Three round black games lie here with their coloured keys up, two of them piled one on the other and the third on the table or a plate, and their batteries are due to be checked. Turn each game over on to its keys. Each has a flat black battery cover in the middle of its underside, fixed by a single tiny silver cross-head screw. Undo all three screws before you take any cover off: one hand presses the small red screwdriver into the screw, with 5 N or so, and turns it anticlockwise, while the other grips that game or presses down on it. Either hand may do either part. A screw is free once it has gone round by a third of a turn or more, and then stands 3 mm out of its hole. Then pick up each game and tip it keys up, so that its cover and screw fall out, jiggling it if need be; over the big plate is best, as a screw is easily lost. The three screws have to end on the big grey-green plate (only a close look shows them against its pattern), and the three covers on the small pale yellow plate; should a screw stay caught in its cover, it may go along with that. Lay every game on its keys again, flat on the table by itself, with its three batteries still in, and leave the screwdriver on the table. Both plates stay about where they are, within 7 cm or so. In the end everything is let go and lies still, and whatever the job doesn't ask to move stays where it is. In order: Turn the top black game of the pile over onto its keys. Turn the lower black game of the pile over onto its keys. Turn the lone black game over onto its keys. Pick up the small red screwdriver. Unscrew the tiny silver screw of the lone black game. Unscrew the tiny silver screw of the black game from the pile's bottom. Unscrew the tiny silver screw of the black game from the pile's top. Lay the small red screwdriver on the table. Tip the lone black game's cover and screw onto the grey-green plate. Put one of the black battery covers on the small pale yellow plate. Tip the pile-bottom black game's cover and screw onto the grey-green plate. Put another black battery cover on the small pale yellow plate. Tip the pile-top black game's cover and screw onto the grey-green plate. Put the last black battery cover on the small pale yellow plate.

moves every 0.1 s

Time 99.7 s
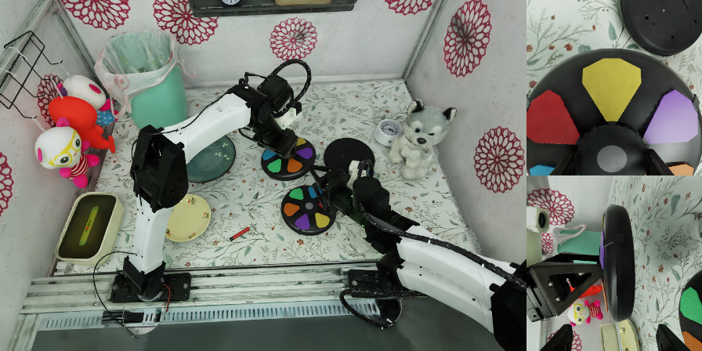C558 R531671362441526577524596486066 L511675382539592507574474438051

R494505511501500501508
R492504515503500502500
R489503519504500503500
R489498521506500503500
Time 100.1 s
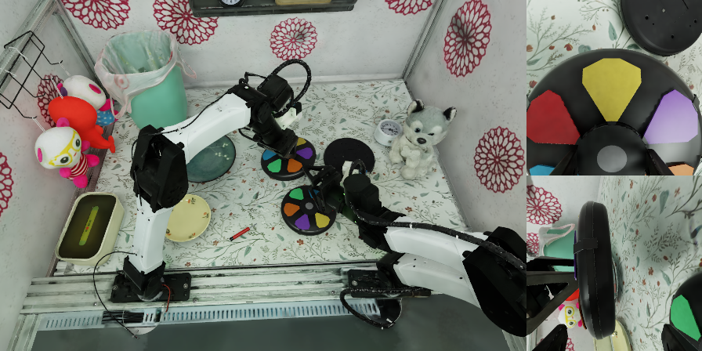C558 R528678365441531575527595482070 L511675382539592507574474438051

R491490517507500504500
R490484517508500505500
R490482517508500504500 L502499498
R490485517507501503500 L502499499
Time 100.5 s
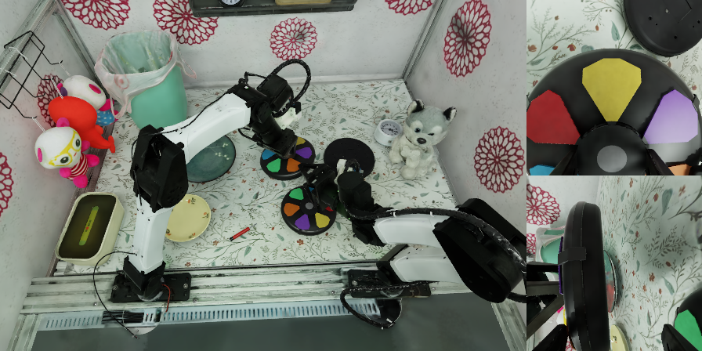C558 R526679369441529575525595483070 L511675382539592508574474438051

R492487515506501503500 L502500499
R494488512505501502500
R494488512505501502500
R494489512504501502500
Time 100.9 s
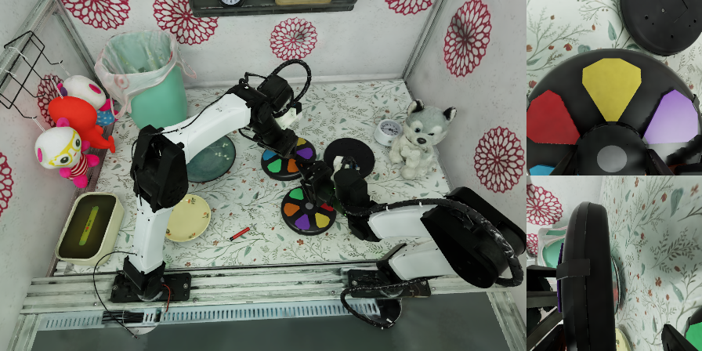C558 R524679372440528575525596484070 L511675382539592507573473438051

R494491513504501502500
R495491511504501501500
R496490509504501502500
R498490507504501501500
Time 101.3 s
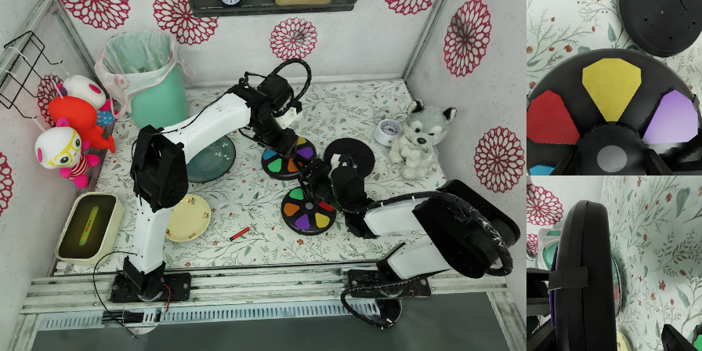C558 R523679373440527576524596485070 L511674382540591508573473437051

R499491506504501501500
R499491505503501501500 L499502500
R499491505503501501500 L499502500
R499493505503501501500 L499502500
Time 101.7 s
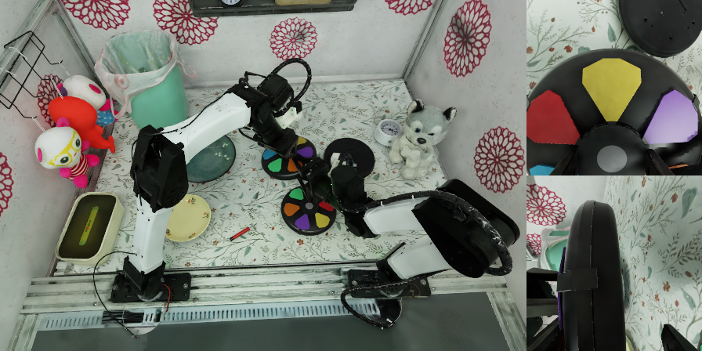C558 R522677374440525576523596486070 L511674382540591508573473437051

R500496503 L499502500
R501498502
hold
hold
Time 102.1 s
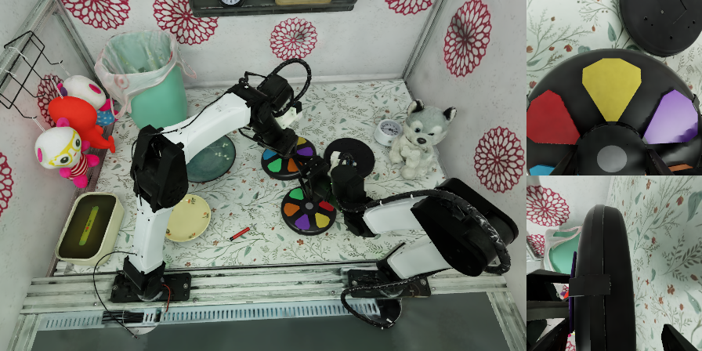C558 R522677374440524577523596488070 L511674382540592507573473438051

hold
hold
R500500500500500500460
R500500500500500500460
R500500500500500500460
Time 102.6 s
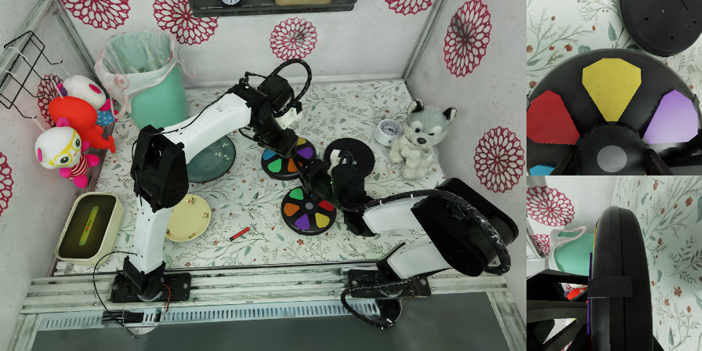C558 R522675375440522577522597490034 L511674382539592508574474438051

R502507498498500498467
R502506498498500499468
R502507498498500499468
R502506498
R502506498
R502506498
R502506498
R502506499
R502506499
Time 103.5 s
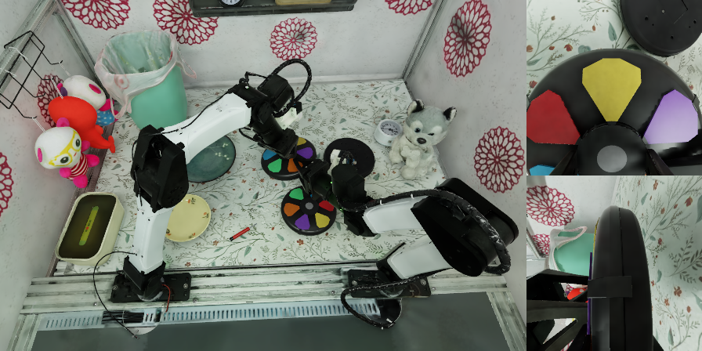C558 R522675375440522577522597490033 L511674382539592507574474438051

R502506498
R501506499
R501505499
R501505499
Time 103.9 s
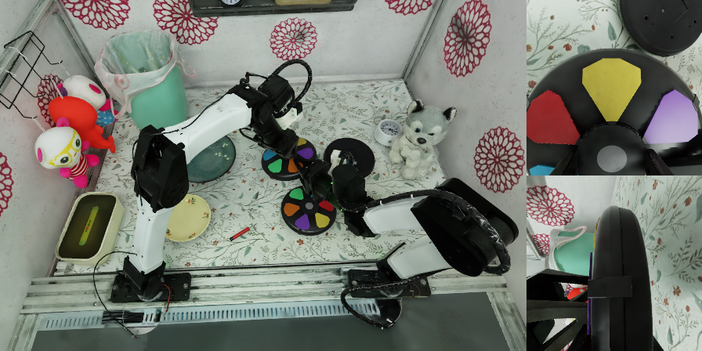C558 R522675375440522577522597490033 L511675382539592507574474438051

R501505499
R501505499
R501504500
R501504500
R501504500
R501504500
R501504500
R500504500
R501504500
R500504500
R500504500
R500504500
R501504500
R501504500
R500503499
R500503500
R500502500 L500499500501501500514
L500499500501501500513
L500499500501501500510
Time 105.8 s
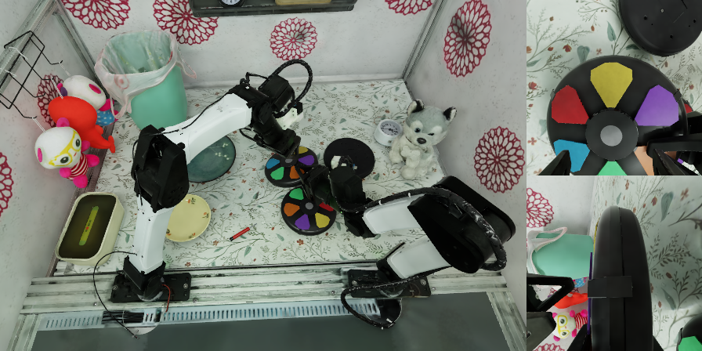C558 R524685373443535574530593478033 L512675382539592508573474437063

R495477504507499505490
R489455510515499510490
R488452511516499511490
R488454511515499511490 L497494500
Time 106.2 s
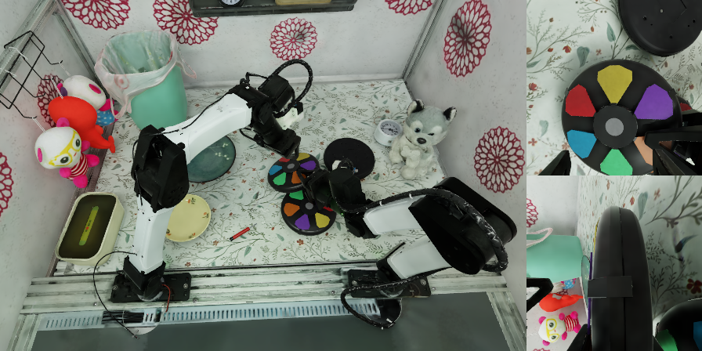C558 R525686373444537574531592477033 L512674382539592508573474436063

R489460510514499510490 L494487500
R492468508512499509490 L491477500
R494476505509499507490 L488470499
R506480505506501505490 L486472498
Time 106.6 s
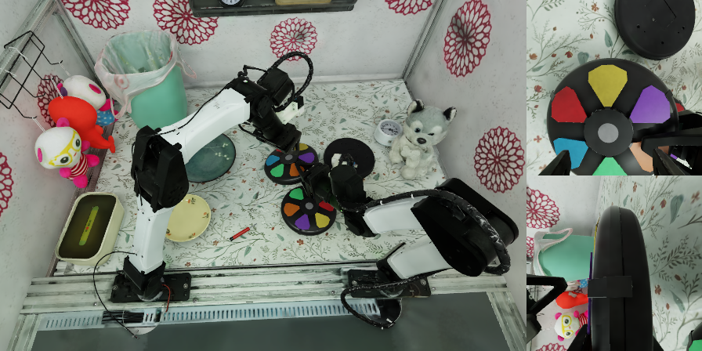C558 R523680374442529576526595484033 L512670382540591509572474436063

R517484504503502504490 L484477497
R530486505501505503490 L487487496497499502500
R539494503498506501490 L490494496497499502500
R539506499495505499490 L492499497497499502500
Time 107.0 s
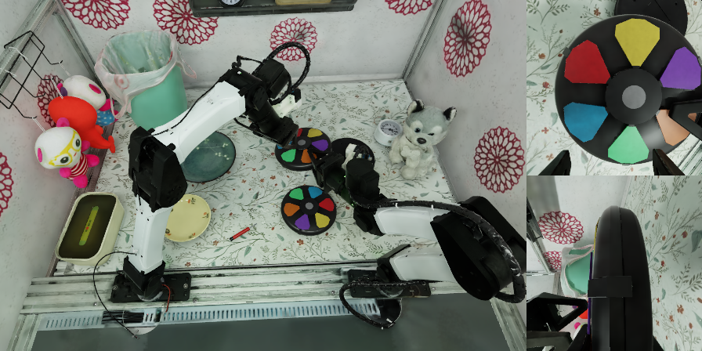C558 R534669378448518583518598490033 L510664382540591509572474436063

R539515497492505498490 L495503494498502503500
R539518496490504498490 L498505491499504503500
R539516496490504498490 L501507489500506504500
R539514496491505499490 L505513483501509506500
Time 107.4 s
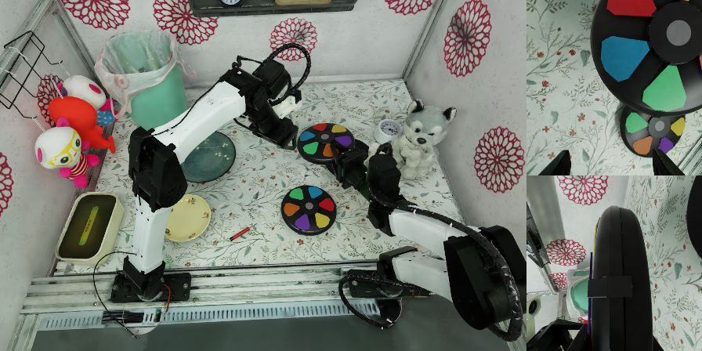C558 R549667380457520588515598486033 L510664381540591508570475434063

R537513496492505499490 L508518478501512508500
R536513497492504500490 L509522475502514510500
R537511498492505500490 L510524474503516511500
R537507499493505501490 L508529474503517512500
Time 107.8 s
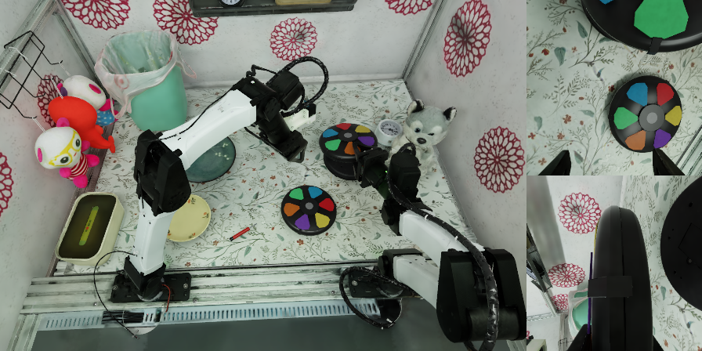C558 R564668381468523592511597479033 L515667373537593505560480422063

R527503499495502501490 L505529479502515512500
R520500500497500501490 L507534477502516513500
R515500500498499501490 L509538475503519514500
R508501499498498500490 L504537481501514513500
